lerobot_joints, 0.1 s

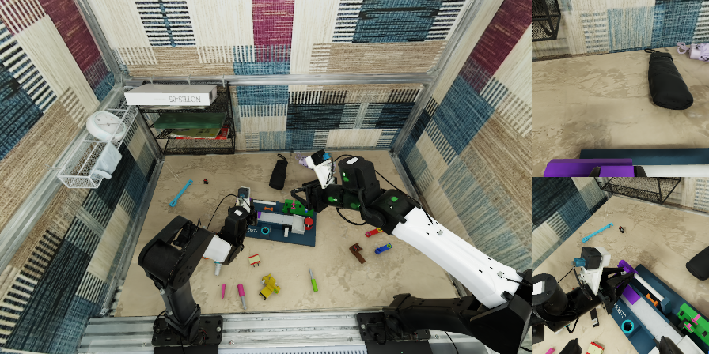R joints 37 73 71 -27 -14 14, 297 -32 304, 53 70 -48, 63 -70 -33, 52. L joints -31 102 30 55 -18 -5, 400 132 94, 94 -19 -29, -20 -98 0, 18. Camera -109 69 863, 63 0 -78, -2 -100 -1
{"right_j1.pos": 37.0, "right_j2.pos": 73.2, "right_j3.pos": 70.7, "right_j4.pos": -26.6, "right_j5.pos": -13.8, "right_j6.pos": 13.7, "right_grip.pos": 58, "left_j1.pos": -30.8, "left_j2.pos": 101.7, "left_j3.pos": 30.0, "left_j4.pos": 55.3, "left_j5.pos": -18.0, "left_j6.pos": -5.2, "left_grip.pos": 20}

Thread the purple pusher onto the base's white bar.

{"right_j1.pos": 37.0, "right_j2.pos": 73.2, "right_j3.pos": 70.7, "right_j4.pos": -26.6, "right_j5.pos": -13.8, "right_j6.pos": 13.7, "right_grip.pos": 59, "left_j1.pos": -36.6, "left_j2.pos": 104.5, "left_j3.pos": 32.9, "left_j4.pos": 55.7, "left_j5.pos": -25.1, "left_j6.pos": -7.0, "left_grip.pos": 18}
